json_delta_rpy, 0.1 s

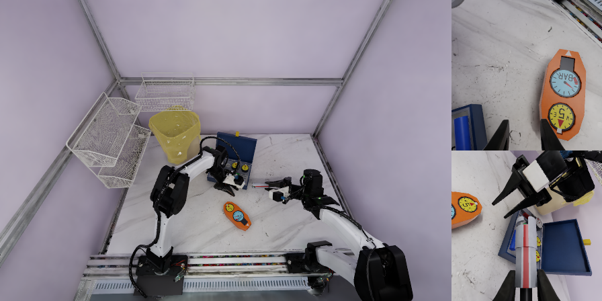R 268 -142 174, 44 83 -36, 68 -4 73, 20. L 281 4 102, -37 -60 -71, -83 55 -3, 26. Camera -128 64 901, 64 -2 -77, -2 -100 2

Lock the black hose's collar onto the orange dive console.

{"right": {"grip": 0.00}, "left": {"position": {"x": -7.9, "y": 0.6, "z": -3.8}, "rotation": {"roll": 1.1, "pitch": -0.2, "yaw": -1.4}, "grip": 0.29}}
